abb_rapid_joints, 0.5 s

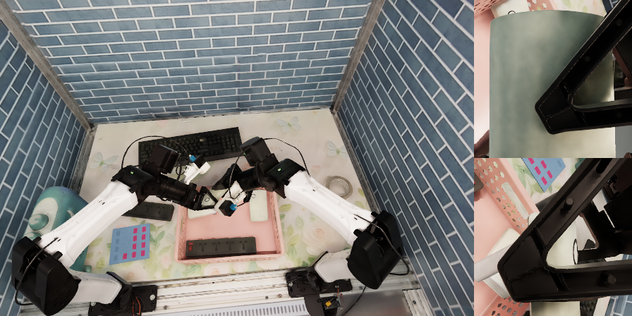R joints 35 80 65 -33 -36 -100, 243 -14 213, 10 79 -60, 47 49 73, 28. L joints -34 83 69 -47 45 -13, 210 19 206, -11 -77 -63, -50 -50 70, 85. Camera -119 -46 904, 57 -4 -82, -9 -100 -1
T_ROB_R: MoveAbsJ [34.7,79.7,65.4,-33.2,-36.2,-99.6], vmax, fine, tool0;
T_ROB_R: g_MoveTo 27.6;
T_ROB_L: MoveAbsJ [-34.4,83.0,69.1,-46.7,44.7,-13.4], vmax, fine, tool0;
T_ROB_L: g_MoveTo 85.3;

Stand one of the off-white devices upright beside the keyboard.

T_ROB_R: MoveAbsJ [34.7,79.7,65.5,-33.3,-36.2,-99.6], vmax, fine, tool0;
T_ROB_R: g_MoveTo 0.0;
T_ROB_L: MoveAbsJ [-34.4,83.1,69.2,-46.8,44.6,-13.4], vmax, fine, tool0;
T_ROB_L: g_MoveTo 44.0;
